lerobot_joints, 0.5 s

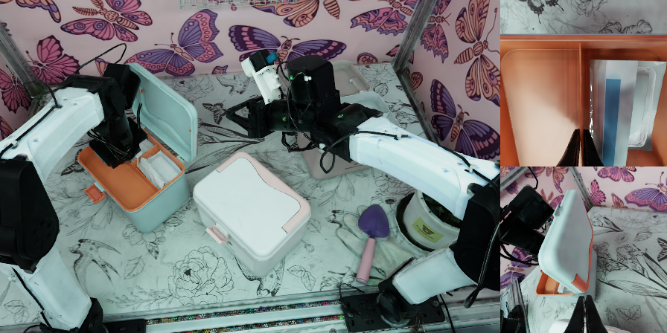R joints 30 84 64 -5 -27 19, 344 -10 264, 46 81 -37, 65 -59 -48, 0. L joints -15 104 87 -66 -10 -55, 360 240 125, 16 13 -98, 65 -76 0, 2. Camera -128 5 782, 55 -6 -83, -10 -99 0
{"right_j1.pos": 30.2, "right_j2.pos": 84.0, "right_j3.pos": 64.5, "right_j4.pos": -4.7, "right_j5.pos": -27.0, "right_j6.pos": 18.8, "right_grip.pos": 0, "left_j1.pos": -14.7, "left_j2.pos": 103.6, "left_j3.pos": 87.1, "left_j4.pos": -66.2, "left_j5.pos": -10.3, "left_j6.pos": -54.7, "left_grip.pos": 3}

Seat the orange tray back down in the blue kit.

{"right_j1.pos": 30.2, "right_j2.pos": 83.8, "right_j3.pos": 64.4, "right_j4.pos": -4.9, "right_j5.pos": -27.0, "right_j6.pos": 18.6, "right_grip.pos": 0, "left_j1.pos": -14.7, "left_j2.pos": 104.1, "left_j3.pos": 87.7, "left_j4.pos": -66.9, "left_j5.pos": -10.1, "left_j6.pos": -54.6, "left_grip.pos": 20}
